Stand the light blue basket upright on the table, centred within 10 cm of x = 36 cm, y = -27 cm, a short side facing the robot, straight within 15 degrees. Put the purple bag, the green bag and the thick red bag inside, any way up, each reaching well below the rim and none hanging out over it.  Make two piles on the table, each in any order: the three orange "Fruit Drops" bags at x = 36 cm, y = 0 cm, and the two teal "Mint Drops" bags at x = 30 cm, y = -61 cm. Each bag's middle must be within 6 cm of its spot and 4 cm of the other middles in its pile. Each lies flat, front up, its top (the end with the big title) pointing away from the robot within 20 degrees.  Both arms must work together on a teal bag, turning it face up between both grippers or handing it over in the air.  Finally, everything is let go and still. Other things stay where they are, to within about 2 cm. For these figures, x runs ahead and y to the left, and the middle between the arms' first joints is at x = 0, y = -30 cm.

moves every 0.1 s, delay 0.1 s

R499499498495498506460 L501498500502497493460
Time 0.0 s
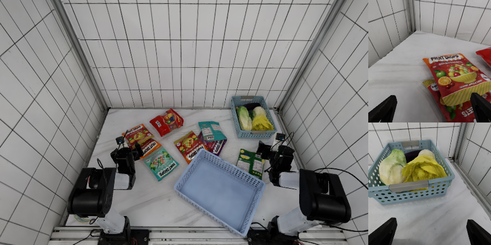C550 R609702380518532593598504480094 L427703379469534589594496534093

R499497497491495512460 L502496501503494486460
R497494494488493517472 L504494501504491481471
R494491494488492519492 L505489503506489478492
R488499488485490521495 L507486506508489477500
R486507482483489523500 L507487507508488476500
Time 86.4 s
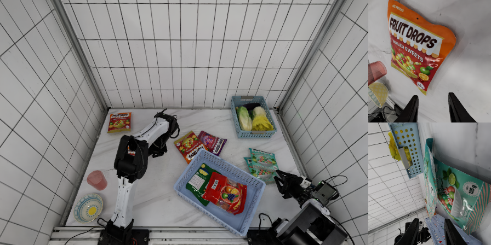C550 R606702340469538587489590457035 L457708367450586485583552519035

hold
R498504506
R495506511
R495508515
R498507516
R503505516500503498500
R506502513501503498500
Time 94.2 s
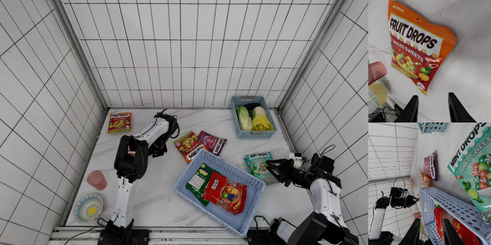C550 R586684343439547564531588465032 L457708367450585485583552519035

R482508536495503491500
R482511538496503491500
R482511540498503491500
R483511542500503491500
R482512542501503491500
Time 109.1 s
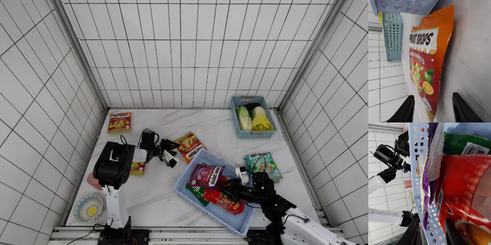C550 R538700322420544540540590481036 L492717383580546539465588468046

R529506488491502485500 L518501506
R529509483489501484500 L517501508
R522512483489499487500 L512501508
R515509483490498490500 L509501508
R509503485491498494500 L507501507
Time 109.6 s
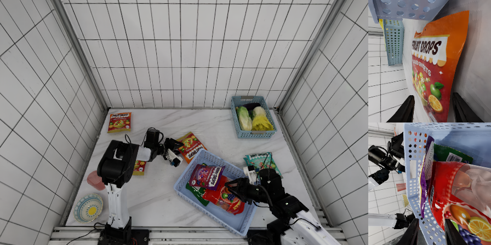C550 R546698321427555541550583477036 L497717384581546536464588469046

R507494489494499496500 L507501507
R505491492495499498500 L507501506
R505493493496500498500 L506501506
R505495493495500498500 L506501506
R504494493495500498500 L506501507
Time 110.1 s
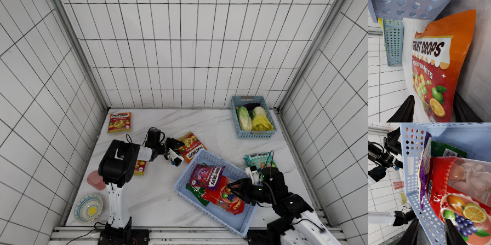C550 R548695319428557539552582476036 L498717385581546536464588469046

R504493494496500499500 L507500507
R504495495496500499500 L506500506
R503499495496500499500 L505500506
R502500495496500499500 L505500505
R502500495497500499500 L505499505
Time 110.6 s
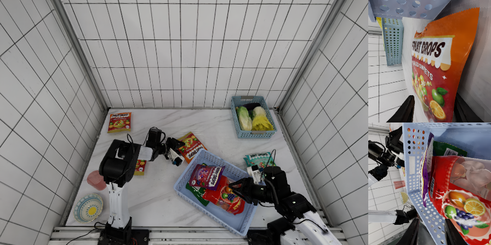C550 R549693318428558538552582475036 L499717385581546536464588469046

R502500496497500499500 L505499505
R501500496497500499500 L504499505
R501500497 L501500503
hold
hold
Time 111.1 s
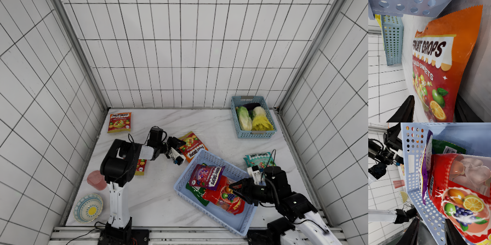C550 R549693318428559537553581474036 L500717386580547537463588469046

hold
hold
hold
hold
L500499500500500500460
